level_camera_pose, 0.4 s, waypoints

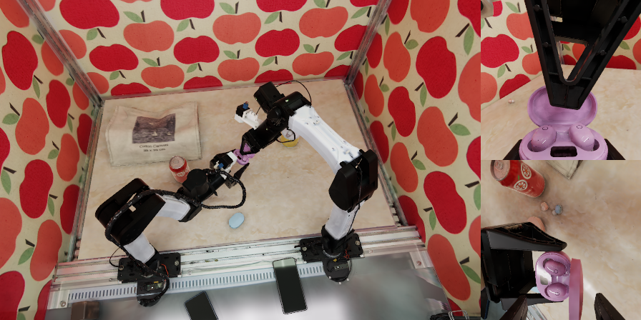R 13 773 463, -53 84 -6, 60 43 67, 56. L -17 821 449, 72 3 69, 68 18 -71, 59. Camera 977, -2 88 48, 100 2 0
R503693366447584494560543567056 L496705362572503569568518429059

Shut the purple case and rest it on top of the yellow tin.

R499693362445584494560544567056 L496705362572503569568517428045
